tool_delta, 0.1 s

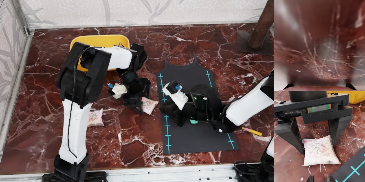R 99 833 566, -75 48 46, 54 4 84, 19. L 26 869 605, 35 93 -13, 35 0 94, 64. Camera 883, 0 79 61, 100 0 0

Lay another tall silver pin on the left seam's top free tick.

R497491504502506496501 L500500500500500500478
